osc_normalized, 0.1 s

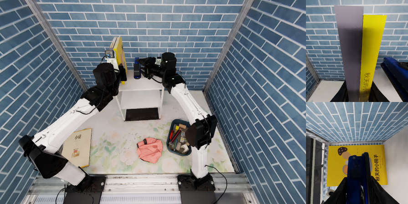R 508 11 452, 51 86 -1, -2 0 -100, 43. L 474 118 465, 100 3 -3, 3 -100 -1, 32. Camera -56 -58 802, 64 -1 -77, -1 -100 1

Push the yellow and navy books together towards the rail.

[0.000, 0.000, 0.000, 0.000, 0.000, 0.000, 1.00, 0.000, 0.000, 0.000, 0.000, 0.000, 0.000, 1.00]
